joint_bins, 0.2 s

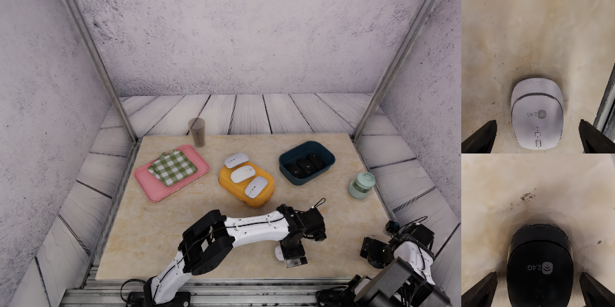R joints -51 63 25 -36 -8 -23, 140 -444 20, 27 -14 -95, -45 -89 0, 85. L joints -69 126 100 -53 2 10, 159 -138 41, 3 -20 -98, -99 -16 0, 85. Camera -131 65 885, 66 1 -75, 0 -100 -1

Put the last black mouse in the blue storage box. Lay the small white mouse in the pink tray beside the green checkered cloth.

129 127 128 128 128 129 255 128 129 130 127 128 128 254
